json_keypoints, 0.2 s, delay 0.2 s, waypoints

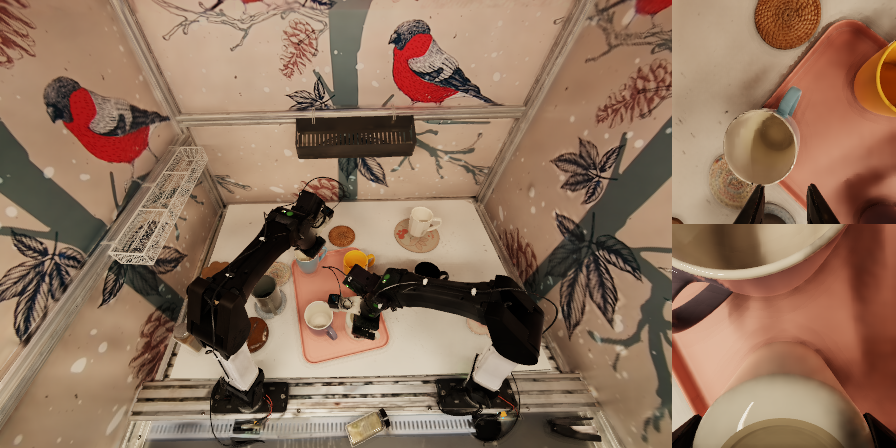R 185 -1 65, 3 26 -97, 98 -19 -2, 92. L 373 142 184, 37 -8 -92, -60 -78 -17, 26. Camera -124 59 873, 65 0 -76, -2 -100 -2
{"right": {"points": [181.3, -31.6, 180.5, 129.8, 9.9, 65.7, 240.1, -11.1, 63.6]}, "left": {"points": [328.6, 152.6, 294.7, 359.6, 124.6, 179.9, 386.8, 160.2, 187.6]}}

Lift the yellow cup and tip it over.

{"right": {"points": [184.9, -60.4, 241.3, 132.0, -21.4, 126.1, 243.0, -42.2, 123.5]}, "left": {"points": [328.4, 152.5, 293.9, 359.4, 123.9, 179.1, 387.8, 161.4, 187.3]}}
